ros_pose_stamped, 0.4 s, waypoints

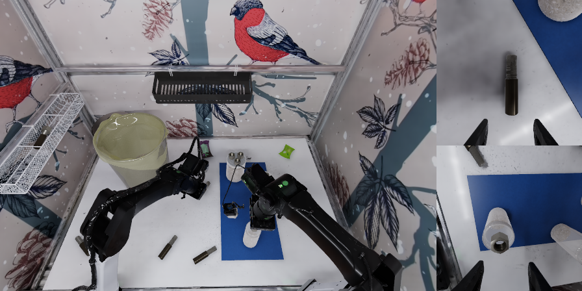R 222 -157 195, 14 10 -98, 99 -5 14, 49. L 403 52 73, 37 -21 -91, -49 -87 0, 48. Camera -83 -33 894, 67 0 -75, 0 -100 0
right_pose: {position: {x: 0.2220, y: -0.1571, z: 0.1949}, orientation: {x: 0.718, y: 0.690, z: 0.086, w: 0.015}}
right_gripper: {position: 0.0495}
left_pose: {position: {x: 0.4034, y: 0.0518, z: 0.0731}, orientation: {x: 0.944, y: -0.250, z: 0.210, w: 0.055}}
left_gripper: {position: 0.0481}

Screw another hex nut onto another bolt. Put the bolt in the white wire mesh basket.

right_pose: {position: {x: 0.2193, y: -0.1570, z: 0.1459}, orientation: {x: 0.721, y: 0.693, z: -0.009, w: -0.002}}
right_gripper: {position: 0.0505}
left_pose: {position: {x: 0.4121, y: 0.0453, z: 0.0179}, orientation: {x: 0.953, y: -0.253, z: 0.163, w: 0.044}}
left_gripper: {position: 0.0485}
